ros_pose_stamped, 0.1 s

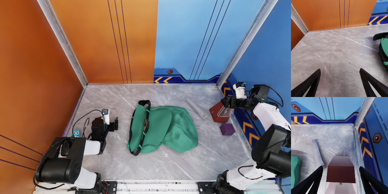R 437 -461 170, 71 3 -70, 1 -100 -2, 88. L 374 296 68, 91 -3 -40, -6 -100 -7, 92. Camera -60 57 793, 65 1 -76, 0 -100 0
right_pose: {position: {x: 0.4365, y: -0.4608, z: 0.1699}, orientation: {x: -0.922, y: -0.002, z: -0.387, w: 0.014}}
right_gripper: {position: 0.0876}
left_pose: {position: {x: 0.3744, y: 0.2955, z: 0.0678}, orientation: {x: -0.837, y: 0.043, z: -0.546, w: 0.011}}
left_gripper: {position: 0.0920}

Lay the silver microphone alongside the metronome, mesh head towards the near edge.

right_pose: {position: {x: 0.4363, y: -0.4637, z: 0.1648}, orientation: {x: -0.924, y: -0.001, z: -0.382, w: 0.005}}
right_gripper: {position: 0.0884}
left_pose: {position: {x: 0.3745, y: 0.2955, z: 0.0680}, orientation: {x: -0.837, y: 0.043, z: -0.546, w: 0.011}}
